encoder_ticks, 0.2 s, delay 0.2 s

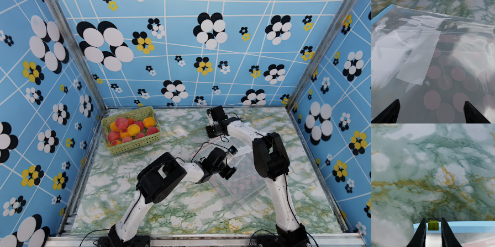R joints 23 137 108 -29 3 3, 539 -80 26, 50 16 -85, 33 -95 1, 18. L joints -51 129 73 22 3 3, 351 -149 20, 47 -68 -56, -83 -56 0, 82. Camera -108 61 884, 64 0 -77, -1 -100 -1
2314,3604,3272,1723,2081,2085,18,1462,3520,2884,2303,2085,2077,82

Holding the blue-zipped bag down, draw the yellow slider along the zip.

2328,3608,3278,1715,2087,2100,8,1462,3517,2879,2282,2084,2078,83
